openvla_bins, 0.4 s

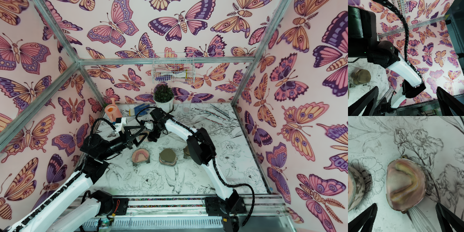R -155 123 855, -54 43 72, 21 -76 61, 95. L -138 71 560, 86 -44 26, 6 -43 -90, 95. Camera 798, -1 -64 -77

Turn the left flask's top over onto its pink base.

128 128 128 128 128 128 255 128 128 128 128 128 128 255
